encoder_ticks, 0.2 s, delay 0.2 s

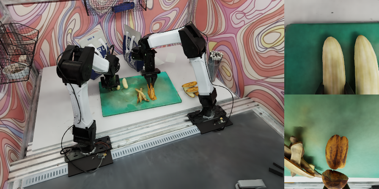R joints 37 116 92 -80 -11 40, 244 -84 73, -31 2 -95, -8 -100 0, 16. L joints -32 102 57 -18 -14 -23, 363 126 31, 50 -4 -86, -8 -100 0, 24. Camera -475 210 709, 70 -23 -67, -32 -95 -1
2464,3368,3093,1143,1918,2501,16,1688,3207,2702,1848,1893,1785,24

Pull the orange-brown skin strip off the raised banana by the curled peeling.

2464,3368,3093,1143,1918,2501,14,1692,3210,2701,1858,1897,1787,23
